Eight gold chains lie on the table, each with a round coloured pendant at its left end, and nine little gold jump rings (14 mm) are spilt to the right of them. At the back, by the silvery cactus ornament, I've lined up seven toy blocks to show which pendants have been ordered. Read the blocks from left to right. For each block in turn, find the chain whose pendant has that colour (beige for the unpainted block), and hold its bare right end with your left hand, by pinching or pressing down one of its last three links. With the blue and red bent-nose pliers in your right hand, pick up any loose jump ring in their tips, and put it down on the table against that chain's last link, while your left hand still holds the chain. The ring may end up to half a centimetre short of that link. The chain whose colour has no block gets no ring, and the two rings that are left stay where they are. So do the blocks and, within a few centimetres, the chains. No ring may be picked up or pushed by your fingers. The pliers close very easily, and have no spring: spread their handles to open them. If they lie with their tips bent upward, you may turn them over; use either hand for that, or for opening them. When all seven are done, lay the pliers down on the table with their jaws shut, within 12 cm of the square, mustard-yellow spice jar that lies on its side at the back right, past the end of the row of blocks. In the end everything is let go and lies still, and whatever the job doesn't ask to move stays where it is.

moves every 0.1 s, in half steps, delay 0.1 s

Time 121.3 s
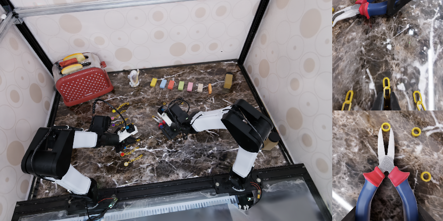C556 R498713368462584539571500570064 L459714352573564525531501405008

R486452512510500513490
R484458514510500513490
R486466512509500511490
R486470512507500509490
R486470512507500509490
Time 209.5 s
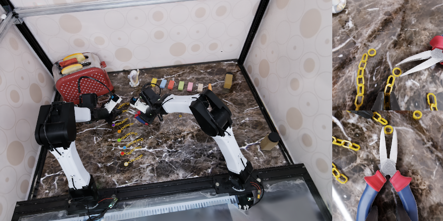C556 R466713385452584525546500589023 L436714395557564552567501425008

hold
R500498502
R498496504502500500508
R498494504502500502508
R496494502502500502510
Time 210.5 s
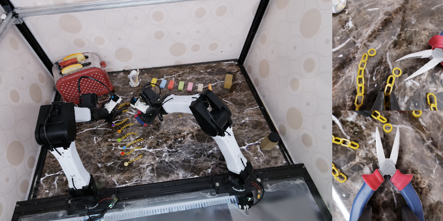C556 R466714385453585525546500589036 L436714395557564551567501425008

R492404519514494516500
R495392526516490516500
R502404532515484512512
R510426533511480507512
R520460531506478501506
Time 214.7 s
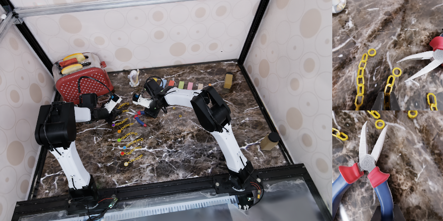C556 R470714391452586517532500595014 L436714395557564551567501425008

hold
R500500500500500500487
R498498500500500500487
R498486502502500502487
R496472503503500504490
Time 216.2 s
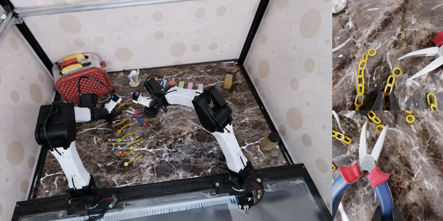C556 R470710391450585518532499595013 L436714395557564551567501425008

R496494503
R498510500
R500512500
R500512500
R500512500
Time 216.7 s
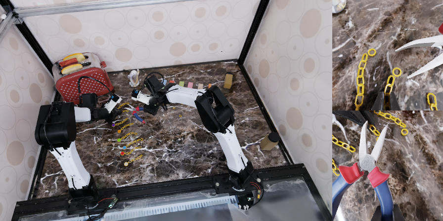C556 R469706392448583520532497595013 L436714395557564551567501425008

R502512500
R502512500
R502512498
R502512498
R502512498
R502510500
R500510500
R500510500
R500508500
R500506500
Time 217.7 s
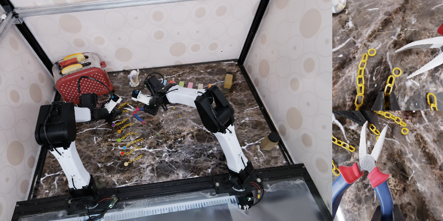C556 R469707392448583519532498595013 L436714395557564551567501425008

hold
hold
hold
R526494501500506498490 L500498500500500500515
R554488502500512498490 L500498500500500500515
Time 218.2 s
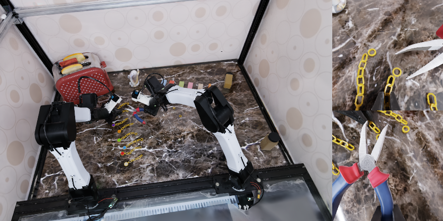C556 R469708392449584519532498595013 L436714395557564551566500425010

R583484500500518498490 L500488504504500500511
R593460501502520500490 L499478508508500503500
R586430508509522505490 L499468510510500503500
R555432511511516507490 L499470512510500501500
R556444505511516505490 L500454516516502500500
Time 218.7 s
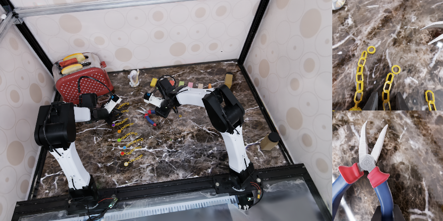C556 R485710390454586519540501591013 L435714394556566551567500426023

R563456497510518503490 L502438520522502499500
R582462488508520501490 L503422525526504499500
R565460498508518501490 L505428525526504499500
R563458499510518503490 L505432523524504499516
R563462494510520503490 L505434523524504499516
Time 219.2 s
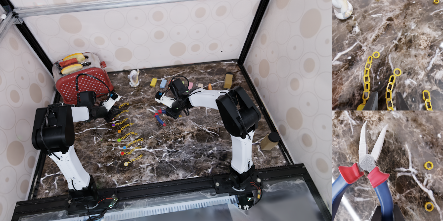C556 R499708388456586524549501587013 L435708395555564553568504427026

R579470479508522501490 L505430523526504499509
R562470487508518501490 L505434523524504499500
R560472489510518501490 L517444508523506497517
R562476485510518501490 L529456491519508496517
R578482473508522501490 L539460478515510496509
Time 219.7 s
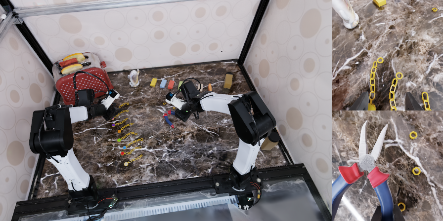C556 R511707383458586528557501582013 L435704395554563556568507427050

R560480483508518501490 L535460490517510496500
R556482483510518501490 L540456483517512496500
R557486479510518501490 L548462468515512496500
R573494466508522499490 L558464451515514496500
R557490479508518499490 L548462470515512494500
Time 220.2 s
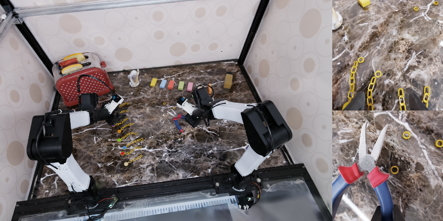C556 R524708376461586532565500576013 L441703386557564552564506423055

R544490485508516499490 L544462469517510494500
R538490486510514501490 L543464463517510494500
R547494479508516501490 L553466446515514494500
R538504482504514498490 L555462444517516492500
R523512491498510496490 L551464444517516492500
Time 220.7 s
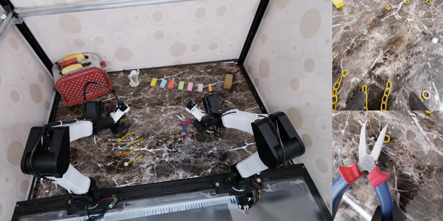C556 R533710370464586536571500571013 L450703373560564548558505419055

R510520497497506494490 L548470439517514492500
R508516499497504494490 L546472437517514492500
R508512499499504494490 L544474439519514492500
R506502501 L541474441519514490500
R506498501 L537476440521516490500
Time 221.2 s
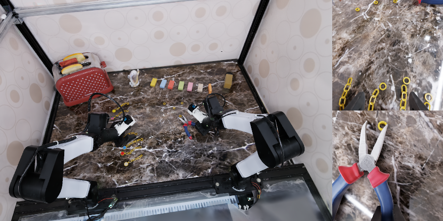C556 R535712369466588534572501570013 L457703356564564542551506414055

R506498501 L536476438522516488500
R506498501 L534476438522516488500
R506498501 L527474463520512488500
R504498500 L524476471520510488500
L521480474520510488500
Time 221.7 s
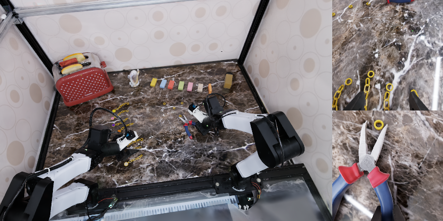C556 R536713369468588535573499568013 L462704341569561540544509410055

L522482466520512486500
L521476474522510487500
R498496500 L520472486520508486500
R498496500 L519476496513506490500
L514484504509504491500
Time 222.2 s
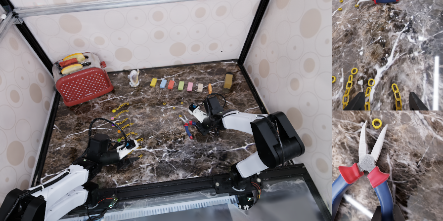C556 R536713369469588535574499568013 L463706333572558539540512409055

L513490506505504493500
L511492505503504494500
L513490508505504493500
L513490508505504493500
L513484510507504493500
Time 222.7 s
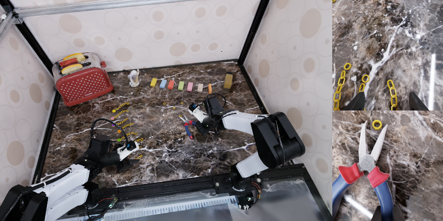C556 R536712369469588536573499568013 L462709332570561536540508409055

L515478512511504491500
L514474514513504490500
L515474512513506490500
L517474512511506489500
L517474512511506489500
L515476510511506491500
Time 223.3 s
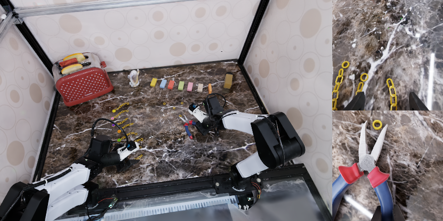C556 R536712369469588536573499568013 L462710332570562536540507409055

L513478508509504491500
L509482505507504493500
L508488503505502495500
L504492500
hold
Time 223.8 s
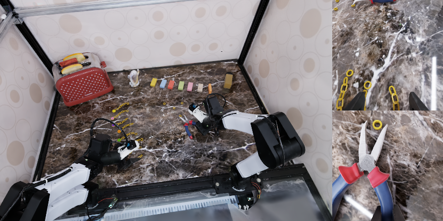C556 R536712369468588536573499568013 L464707333573557537538510408055

hold
L498504498
L498506498
L498506498
L498504498
L498506498
L498504498
L498504498
L498504498
L498504500
R500500500500500502520 L497512496494498503485
R500498500500500502520 L497520492492496503485
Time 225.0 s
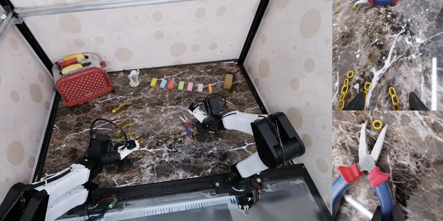C556 R536712369468588536573499568014 L464707333574557537538510408052

R492476503509504505524 L495526489487496505481
R489460507517508508508 L493530491487496507489
R476454501520516515519 L492524497489496507494
R470462494520526517516 L494522497491496507500
R471482490514530516540 L494516499493496505500
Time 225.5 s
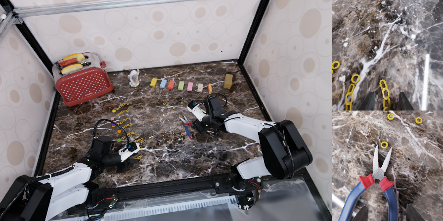C556 R531705369462581544574498567050 L464712330572562531539502408031

R479494493510534513538 L494514501495496505500
R496512503503530506523 L496510503
R507524509498526500500 L495506505
R517534510493520493500 L495504505
R518544504489514489500 L496504503
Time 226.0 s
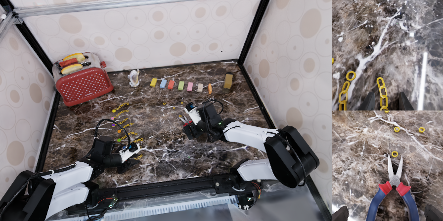C556 R526704366461576551580502560092 L464714329571564530539500408031

R518546498489510489500 L494504503
R516540498491508489500 L494504503
R514536500491506489500 L494504503
R516536498491506489500 L496504503
R514530500493506489500 L496504503
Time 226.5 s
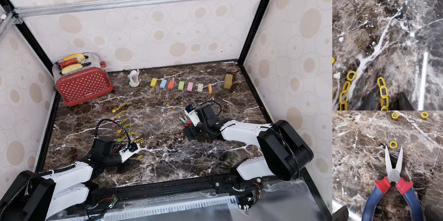C556 R527709366464580547582502558092 L464714329571564530539500408031

R514528500495506489500 L496504502500498502487
R516530500493506489500 L496504500498500502487
R516526500495506491500 L498504498498500502493
R514522502495506491500 L498504496
R514518502497506492500 L498504496
